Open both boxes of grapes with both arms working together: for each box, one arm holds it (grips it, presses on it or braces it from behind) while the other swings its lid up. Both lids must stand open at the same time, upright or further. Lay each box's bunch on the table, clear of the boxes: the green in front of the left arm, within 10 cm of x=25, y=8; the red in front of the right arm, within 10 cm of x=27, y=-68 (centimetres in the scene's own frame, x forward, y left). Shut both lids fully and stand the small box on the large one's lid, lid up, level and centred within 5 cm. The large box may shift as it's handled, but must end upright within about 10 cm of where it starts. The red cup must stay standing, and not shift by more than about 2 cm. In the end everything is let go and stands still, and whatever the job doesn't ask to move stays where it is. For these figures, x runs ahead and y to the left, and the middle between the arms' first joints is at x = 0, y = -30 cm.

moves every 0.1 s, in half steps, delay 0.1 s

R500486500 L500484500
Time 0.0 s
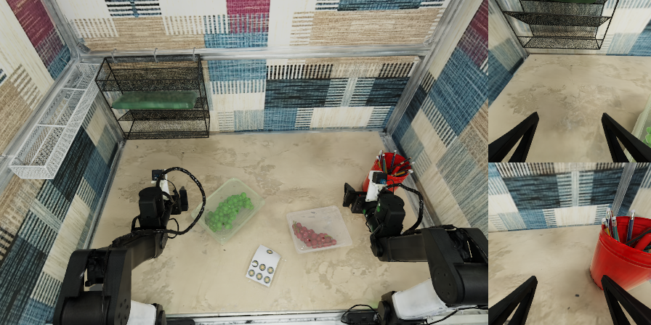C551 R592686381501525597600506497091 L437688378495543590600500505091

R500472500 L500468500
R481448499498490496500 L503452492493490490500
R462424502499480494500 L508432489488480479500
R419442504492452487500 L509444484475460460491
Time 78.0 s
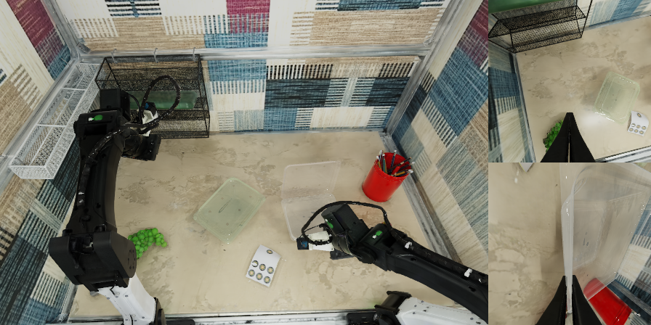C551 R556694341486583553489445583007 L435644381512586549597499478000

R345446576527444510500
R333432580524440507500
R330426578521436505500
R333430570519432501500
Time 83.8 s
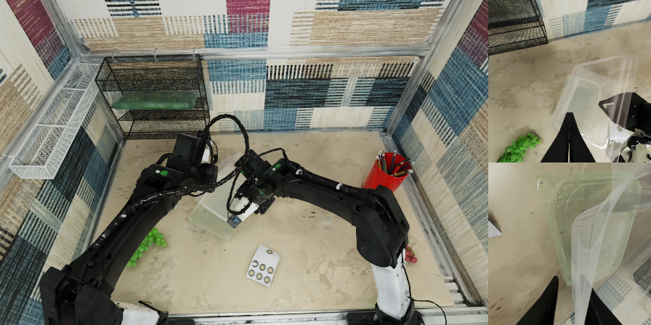C551 R500688363467592522427460555031 L472656370516575564597499477000

R549388479513504509500 L508520486504498501500
R556406473511504508500 L513524482
R547436479507502505521 L517532480507498500500
R534454490506502502521 L521534481510496500500
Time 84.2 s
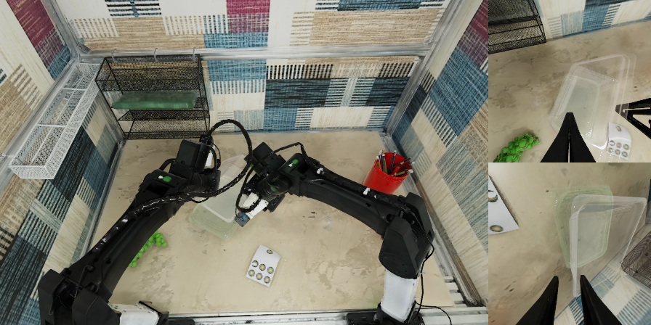C551 R506674358463590525429456554041 L475658367517574565597500476000

R519458501506502502532 L521542481508496499500
R514454505507502505522 L522542483508494499500
R510444510508502506529 L519544487506494499500
R505434513510502507518 L518548488504494501500
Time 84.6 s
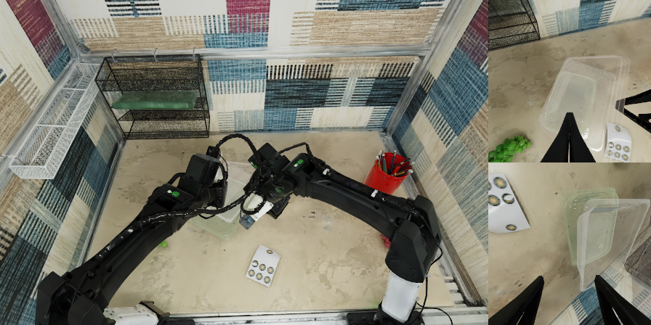C551 R508675356466591523427459555080 L479664364517572567597500475000

R503434517511504508510 L513546489503494500500
R502446514511504508500 L507544493503494500500
R505460513510504507500 L503542495503494500500
R505464513510502507500 L501538496
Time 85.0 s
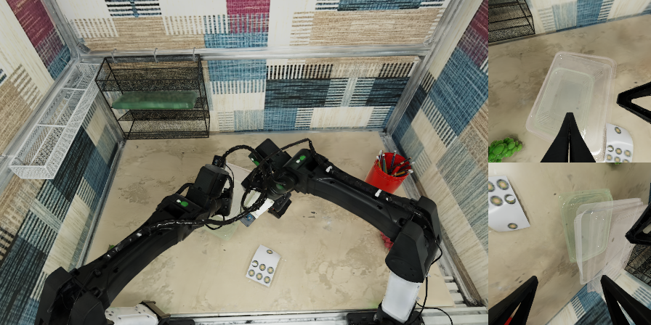C551 R508671356465591523427458555089 L482670362517572568597500476000

R504462515510502507500 L490558483491496506500
R502462514510502507500 L480576469480498515500
R502462514510502507500 L481568472481498513500
R502466511510502507500 L482566470480498515500
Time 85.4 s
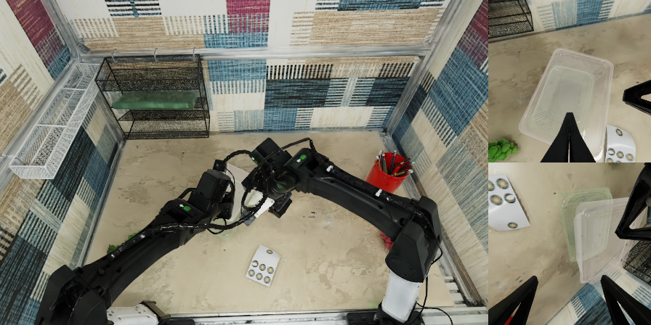C551 R508670357465590524428457555089 L482672362517571568597499476000

R501476508507502505500 L484552474482498512500
R501488506 L485536477485498511500
R498500506 L489500485490498507500
R499506504 L492466494497498505500
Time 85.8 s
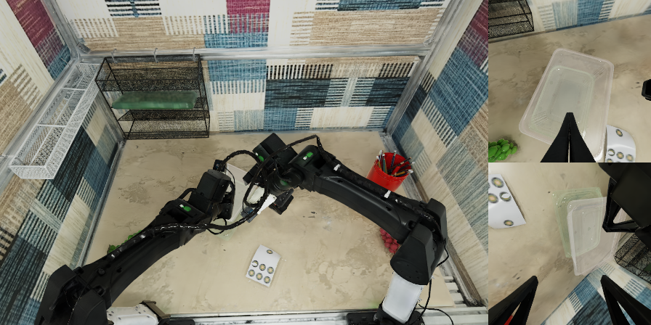C551 R508666358462589527430454554089 L482672361516571568597500477000

R498506503 L494452498500498503508
R498506503 L498448503504498501508
R499506502 L494466498502498501527
R497506500 L493480495498498503522
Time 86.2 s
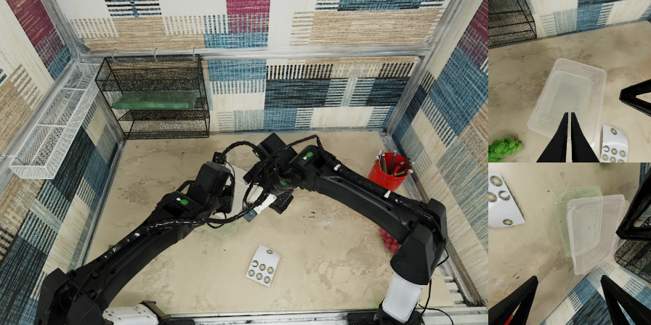C551 R508666358462588528430453554089 L483665362517570569597499477010

R497506500 L493484493498498503533
R498506499 L492484494498498503522
R498508499 L492484494498498503534
R498506499 L493484495498498503523
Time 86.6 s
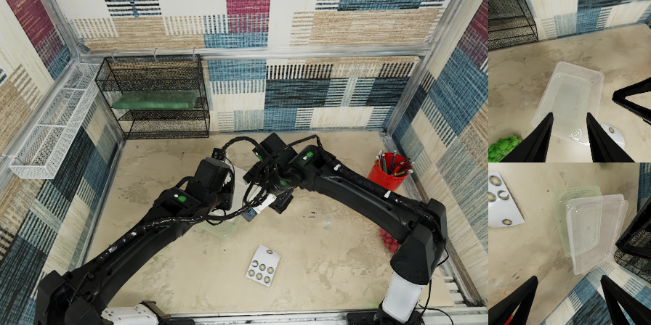C551 R508665358462588528430453554089 L482661362517570569597499477053

R500506500 L493486495498498503530
R498506499 L493488495498498503519
R500506500 L493496495498498503510
R500506500 L493502495
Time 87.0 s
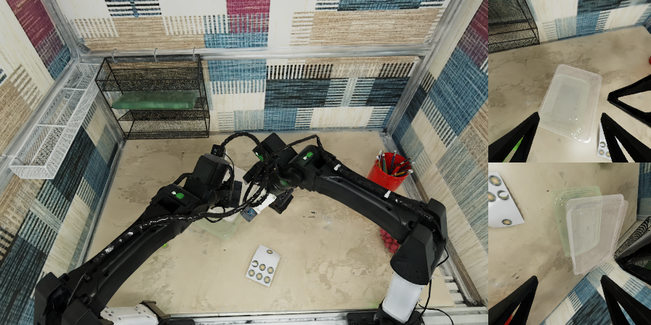C551 R508665358462588528430453554089 L482658362517570569597499477089

R500506500 L493504495
R500504500 L495504497
L495504497
L495504497
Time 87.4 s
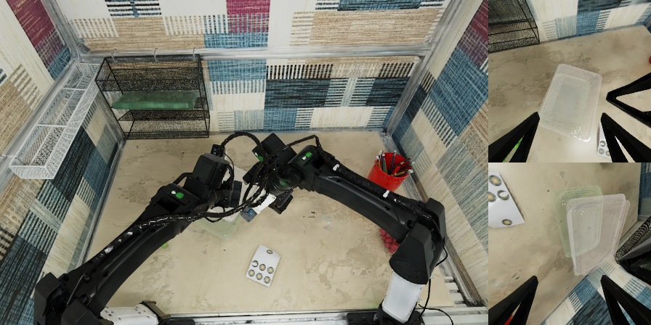C551 R508666358463589528430454554089 L482658362517570569597499477089

L497502498
hold
hold
hold
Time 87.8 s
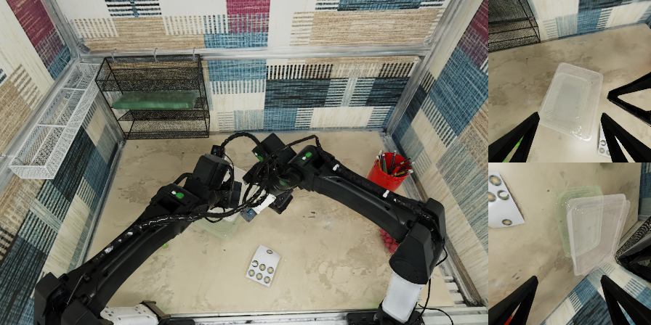C551 R508666358463589528430454554089 L482658362516571569597500478089

hold
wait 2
L490498497
L477496494
L446494486
